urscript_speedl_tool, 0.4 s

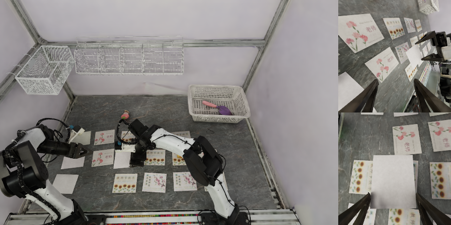R -173 815 377, -51 85 -8, -8 5 100, 88. L -389 782 389, 72 66 19, 68 -63 -38, 72. Camera 883, 1 78 63, 100 -1 0

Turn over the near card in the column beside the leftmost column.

speedl(in_tool([-0.167, 0.093, -0.125, 0.11, 0.04, -0.11]), a=5) # right
rq_move(18) # right
speedl(in_tool([0.018, 0.045, 0.047, 0.11, 0.37, 1.17]), a=5) # left
rq_move(54) # left
